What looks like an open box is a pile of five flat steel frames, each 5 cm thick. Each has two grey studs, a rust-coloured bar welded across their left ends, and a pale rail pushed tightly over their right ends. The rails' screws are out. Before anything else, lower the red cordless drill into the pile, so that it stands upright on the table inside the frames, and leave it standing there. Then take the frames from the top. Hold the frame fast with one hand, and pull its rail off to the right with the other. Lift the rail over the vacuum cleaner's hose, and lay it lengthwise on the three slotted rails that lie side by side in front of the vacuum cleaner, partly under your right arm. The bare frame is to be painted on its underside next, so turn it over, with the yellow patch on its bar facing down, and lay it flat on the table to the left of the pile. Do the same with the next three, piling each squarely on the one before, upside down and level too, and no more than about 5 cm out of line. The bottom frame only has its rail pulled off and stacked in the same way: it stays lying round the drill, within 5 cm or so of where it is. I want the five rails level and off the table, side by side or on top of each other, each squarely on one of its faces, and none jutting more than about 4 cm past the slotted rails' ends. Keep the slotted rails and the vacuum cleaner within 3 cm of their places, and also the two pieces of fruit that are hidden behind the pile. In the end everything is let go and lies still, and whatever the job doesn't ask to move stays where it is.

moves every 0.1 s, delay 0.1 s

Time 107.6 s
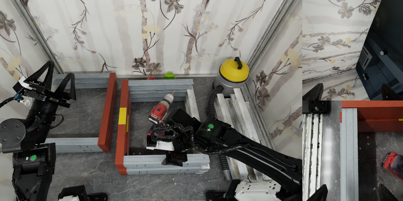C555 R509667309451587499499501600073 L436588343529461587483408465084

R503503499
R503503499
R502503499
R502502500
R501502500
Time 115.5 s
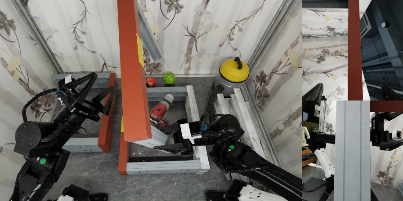C555 R502618301402486483486479597034 L469587330566461564468408477084

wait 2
L505497503
L510493507500501501500
L520488515499500502500
L525485522499499503500
L529484527499498503500
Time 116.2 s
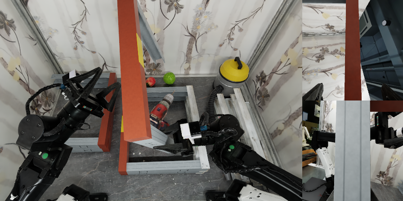C555 R502619301402486484487479597034 L474583332569461561468408477084

L529484530499497503500
L525489529498497502500
L519488522499497501500
L511491515500497500500
L508494511
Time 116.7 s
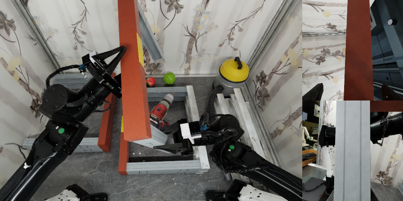C555 R502618301402486484487479597034 L487578343570465562472406479084

L504498508
L502499505
L500500503
hold
L499500501500499500460
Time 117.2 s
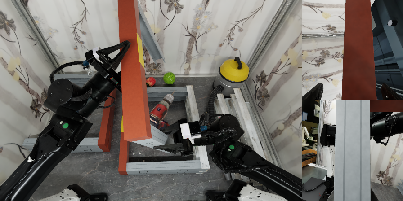C555 R502618301402486484487479597034 L489577345569465563472406479084

L500500501500499500460
L500500501500499500460
L500500501500499500460
L501502501500500501465
L501504501500500501469
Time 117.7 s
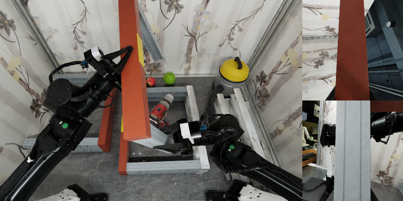C555 R501619302402487484487480597033 L488576346568464564471407478033

L502504501500501501469
L502504501500500501469
L501503501
L501504501
L501504501
L501504501
L501504501
L501504501
L501504501
L501504501
L501504502
L501504502
L501504502
